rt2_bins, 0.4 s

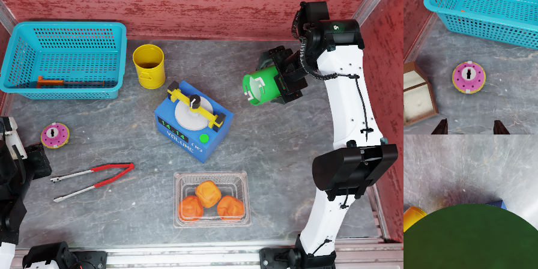R 430 -216 214, 16 34 -93, -86 -41 -29, 83. L 255 358 194, 75 21 -63, 27 -96 1, 34. Camera 13 2 851, 39 -6 -92, -2 -100 6

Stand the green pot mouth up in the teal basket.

0 106 156 156 150 121 135 34 128 88 136 131 124 90 155
